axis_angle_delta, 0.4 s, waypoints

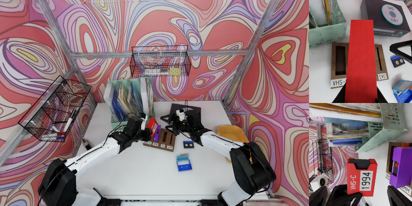R 384 -34 189, 43 85 -31, -7 -31 -95, 86. L 339 64 164, 58 -45 -68, -33 -89 31, 29. Camera -89 3 843, 70 3 -71, 1 -100 -3

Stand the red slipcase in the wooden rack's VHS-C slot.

right position: -3.1 -7.2 5.0; rotation: -0.77 -0.01 -0.64 22.1; gripper: 8.7
left position: 1.3 3.1 -6.3; rotation: 0.64 0.44 0.63 9.6; gripper: 0.0
